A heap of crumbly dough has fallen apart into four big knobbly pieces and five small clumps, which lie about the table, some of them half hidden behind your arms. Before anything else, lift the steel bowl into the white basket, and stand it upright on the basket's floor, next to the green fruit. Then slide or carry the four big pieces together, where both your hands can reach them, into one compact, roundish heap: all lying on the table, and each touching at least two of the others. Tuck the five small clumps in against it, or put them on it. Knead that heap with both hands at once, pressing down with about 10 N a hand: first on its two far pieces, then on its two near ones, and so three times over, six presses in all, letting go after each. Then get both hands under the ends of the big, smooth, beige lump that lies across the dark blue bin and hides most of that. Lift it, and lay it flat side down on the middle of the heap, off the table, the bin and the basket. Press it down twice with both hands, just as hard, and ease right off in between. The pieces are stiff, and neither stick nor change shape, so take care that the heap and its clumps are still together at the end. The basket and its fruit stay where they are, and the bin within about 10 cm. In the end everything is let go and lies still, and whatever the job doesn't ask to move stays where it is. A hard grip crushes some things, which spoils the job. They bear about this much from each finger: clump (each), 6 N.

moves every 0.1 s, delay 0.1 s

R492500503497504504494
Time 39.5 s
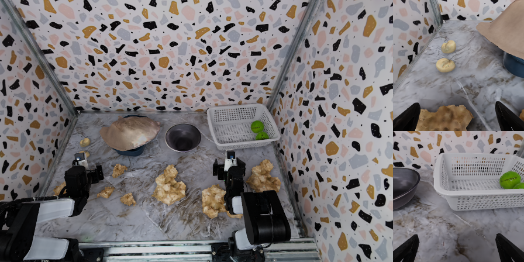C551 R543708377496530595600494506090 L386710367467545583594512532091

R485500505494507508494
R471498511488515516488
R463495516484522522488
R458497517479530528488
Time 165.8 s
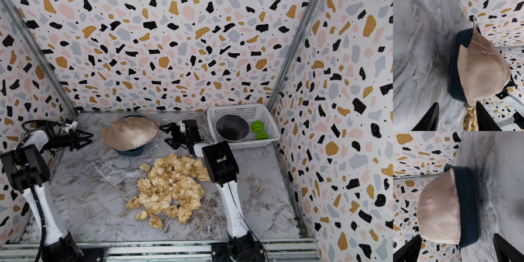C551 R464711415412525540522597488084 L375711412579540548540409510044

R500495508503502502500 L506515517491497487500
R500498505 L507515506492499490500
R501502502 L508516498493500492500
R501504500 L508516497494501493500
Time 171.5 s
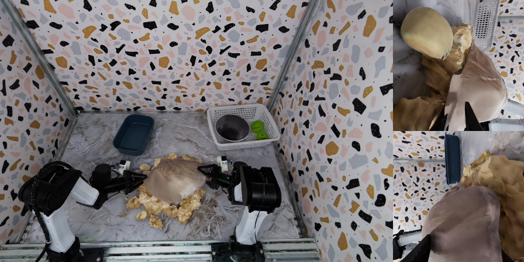C551 R511712361411518542518598495060 L451718359586533540528406517017

R499511497495502498500 L493503513502492503500
R499510497495502498500 L493502513502492503500
R498506497495502498515 L494499514502492503517
R497503498495502498515 L495495514501492503517
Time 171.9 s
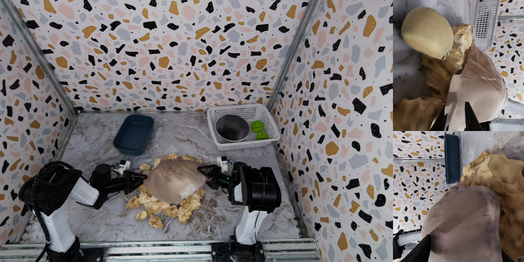C551 R512713361412520544519598493065 L451719359585533540528406518023

R496499498497500499509 L496493515503493503511
R493494498 L496493515503493503500
R494493498 L496493515504493502500
R494493498 L496492515505494502500
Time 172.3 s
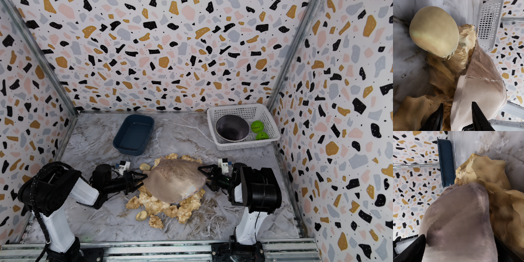C551 R512715361413523545520597488074 L450719359585535540529406520033

R494493498502497500500 L496492515505494502500
R494493498502497500500 L496492515505494502500
R494493498502497501500 L496492515505494502500
R495496498 L496492514505494502500
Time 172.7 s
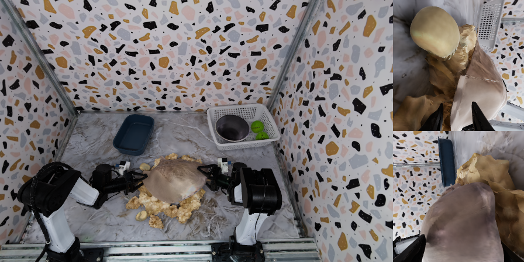C551 R510713361413522543520597490074 L451719359584535541529406520033

L496494513505495502500
L497497505502498501500
L500498498
L502497496501503499500
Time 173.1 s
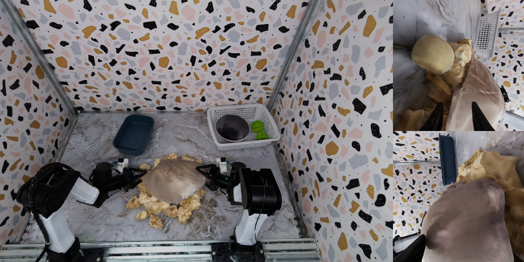C551 R510713361413522543520597490074 L449718364580536548530407520034

L503497495501503499500
L503497495501503499500
L503498496501503499500
L502499496
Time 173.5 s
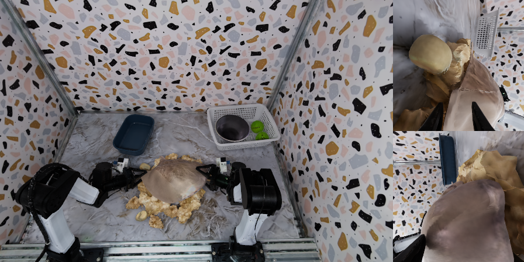C551 R510713361413522543520597490074 L449717364581535547530406518034

L501500497
L500501498
hold
hold
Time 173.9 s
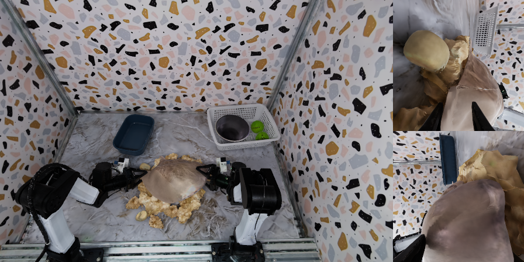C551 R510713361412522543519598490074 L450717363582535546530406517034

hold
hold
hold
R508500497 L493502496
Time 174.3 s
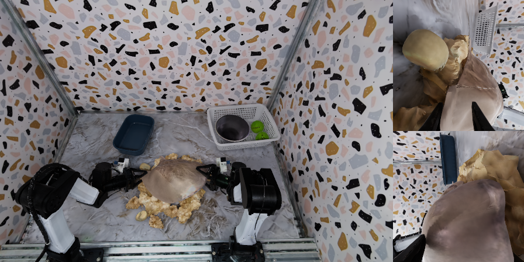C551 R510713361412522543519598491074 L450717363582534546530406517034

R515500493 L486502491
R521500489 L480501488
R525500487 L477496488
R525502485500501497500 L479491489
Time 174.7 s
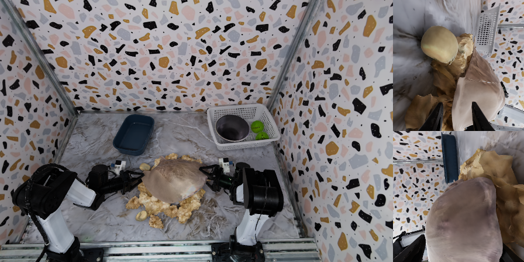C551 R515712359411519542517598490074 L444718359581535547530406518034

R526503484500501497500 L481489488
R523499484499500497500 L491479490501504503500
R519495484498500497500 L499471492501507506500
R506483487497499492500 L516468496506515515500
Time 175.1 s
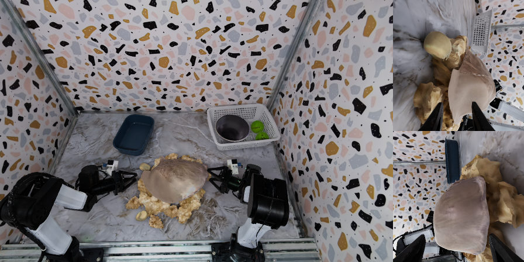C551 R524708357412518543517598494074 L440710357582534547532406513034

R496475487496499488500 L529470501509521523500
R478465492495500475500 L539479500511526531467
R465464495493501462500 L539488496511527536467
R459472498491504452460 L534497495512527540487
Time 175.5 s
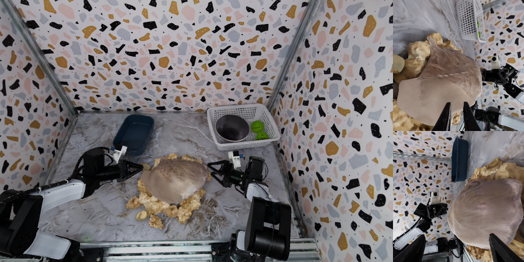C551 R516690356413528540533594505074 L454694361583543534551415484000

R465484501490509445460 L531502495513527542500
R476519502488514442460 L530512496513528544500
R486545503489516440465 L528518496514528545500
R503564504490517447475 L523520496514527543500
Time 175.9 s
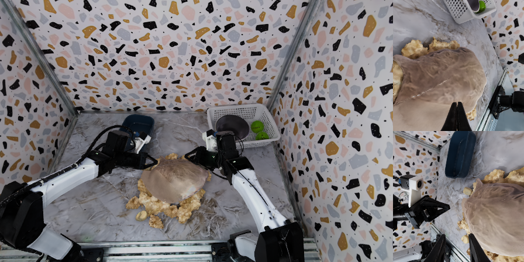C551 R494678357430560538568572511003 L471688362572565523566444450000

R515564505493516454500 L519519497515525541500
R526543505497514468500 L509517498512520535500
R527521506501511478500 L502516498509515529500
R524508505502508485500 L493515498504508521500
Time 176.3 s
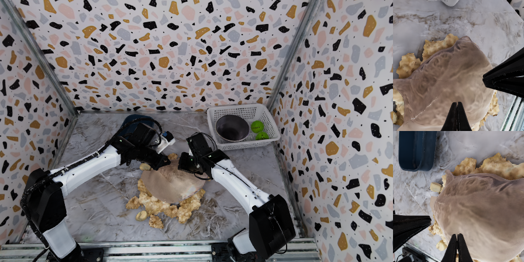C551 R493692358454581537587549501000 L482690361555581519563475426000

R519505502502506488500 L489512498501503514500
R517505500501505490500 L489510499499500509500
R516505499500504490500 L492507500499499506500
R514504499500504492500 L494505500499499505500
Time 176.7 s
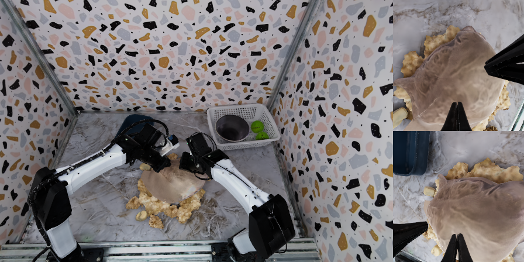C551 R496693358459583538589545498000 L481692360549585519562482423000

R511502500501503494500 L495505500498499505500
R507501501501502496500 L496504500498499504500
R504500501 L498502501
L498502500
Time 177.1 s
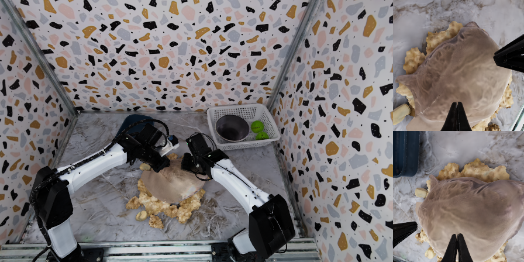C551 R498694358465585539591540496000 L479693361545587519563484424000

L500500500
R499498500
R499498500
R499498500
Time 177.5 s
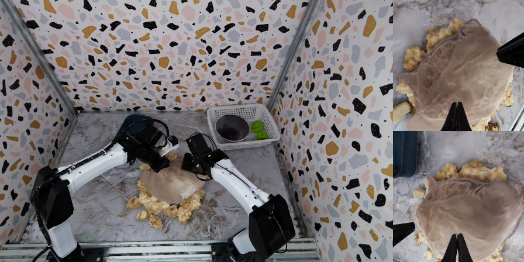C551 R498694358465585540592540496000 L479693361544588518563484424000

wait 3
R503509494496500498500 L496509497498500502500
R507519489493500495500 L492518493495499505500
R511527483489500492500 L488526490492499508500
R515534478486500490500 L484533486490499511500
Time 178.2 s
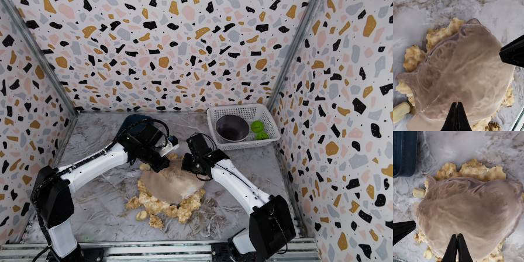C551 R499694357466586538592539495000 L479695360543589517563484424000

R520542473483500488500 L478539481488498513500
R523548468480500486500 L474542478487498515500
R524546467480500485500 L472543475486498516500
R525542468481500485500 L467550470483498519500
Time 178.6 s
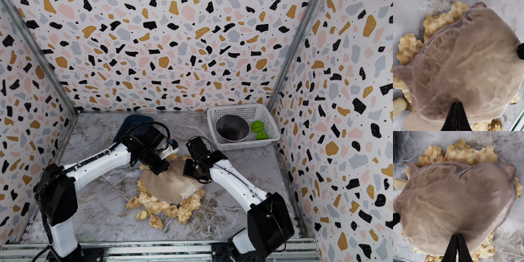C551 R502700353471591530594533492000 L478700359539591514564484425000

R524540469482500486500 L467550470483498519500
R523539470483500486500 L467549470483498519500
R523538470483500487500 L467548470483498519500
R523538470483501487500 L467548470483498519500
R516528481488500491500 L475535477488499514500
R508517491494500495500 L484523485492499509500
R501503501500500499500 L492509491496500503500
R494491510506500503500 L500495498501500498500
R490481516509500506500 L504484502504500495500
R485470522514500509500 L508475505507501492500
R490481516510500506500 L503485502504500496500
R494491510505500503500 L499495498501500499500
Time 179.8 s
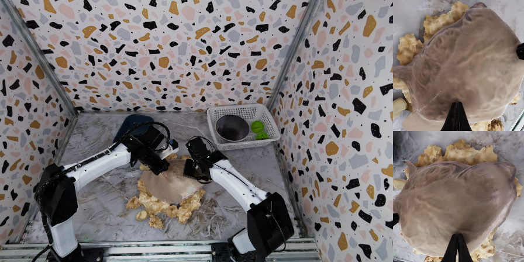C551 R501699354470590532594534493000 L478699359539591514564484425000

R501503500499500499500 L495504494498500502500
R506512493495500496500 L490512491496499505500
R512521485490500493500 L483524485492499509500
R516529479487500490500 L477535480488499513500
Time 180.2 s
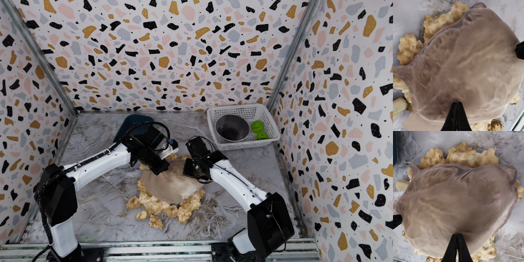C551 R502700353471591531594533492000 L478699359539591514564484425000

R520534473484500488500 L472543474485499516500
R524539467481500486500 L467550470483498519500
R524538468482500486500 L467549470483498519500
R524538468482500486500 L467549470483498519500
R524537468482500487500 L467548470483498519500
R524537468482500487500 L467548470483498519500
R517527478488500491500 L475536478488499514500
R509516489493500495500 L484523485492499509500
R502503498499500499500 L492509491496500503500
R495491508505500503500 L499495498501500498500
R491481513508500506500 L504484502504500495500
R487470520513500509500 L508475505506501492500
R500465519512499509500 L494469504506501493500
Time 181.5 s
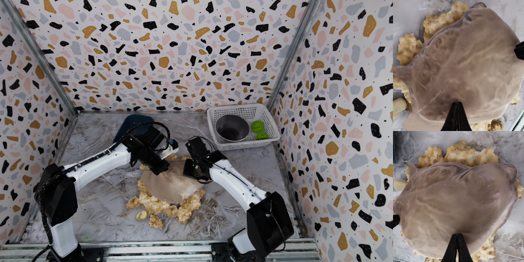C551 R501700353471590531594533492000 L478700359539591514564484425000

R514459519512499508500 L481463502506501493500
R539452515509499506540 L457453499506501493540
R557450509507498504540 L436449492504501495540
R553457503504496503540 L437459486501502497540
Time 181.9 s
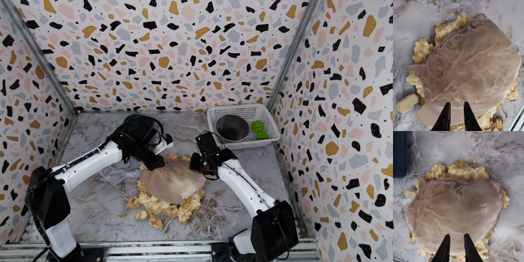C551 R513689359468586540592538491040 L467688362544588520565485426040

R540467496502494502540 L449471482499503499540
R516481493501492502540 L474489480497505500540
R502488493501492502524 L490498482496505500524
R496490496502493502508 L498500485497505499508
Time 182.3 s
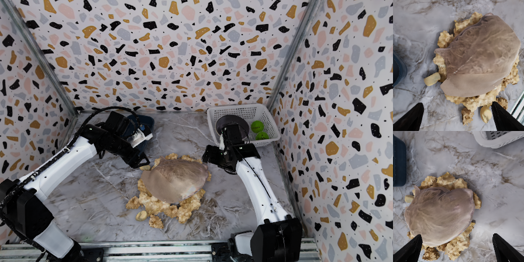C551 R524684359468586539592538492088 L454681361543588521566485426088

R496489499503495502500 L499498488498503499500
R496488502504497503500 L500498490499503498500
R496487503504498503500 L500498491
R497488503504498503500 L500497492
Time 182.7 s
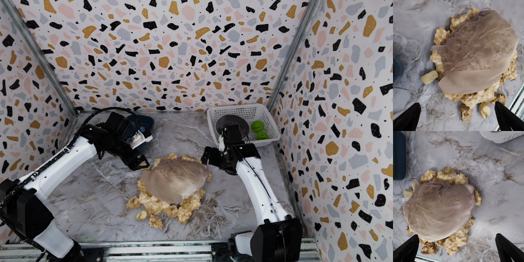C551 R523683358466586538592539495090 L454682360544588519564484425090

R497491503503499502500 L500496494
R499496501 L500496497
hold
hold
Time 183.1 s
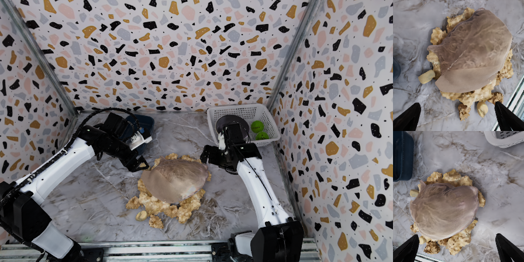C551 R522681358464585539591540497090 L455680358546587519562483424090

L500502500
hold
hold
hold
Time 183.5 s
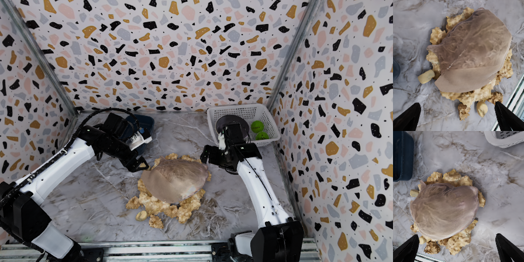C551 R523681358464584539591541497090 L455680358546587518562483424090

hold
hold
hold
hold
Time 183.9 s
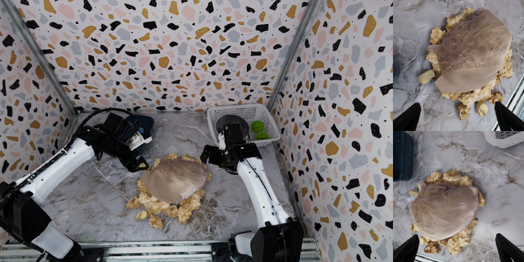C551 R523681358464584540591541497090 L455680358546587518562483424090

hold
hold
hold
hold
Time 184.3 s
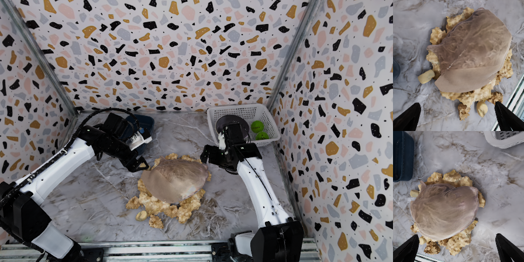C551 R523681358464584540591541497090 L455680358546587518562483424090

done
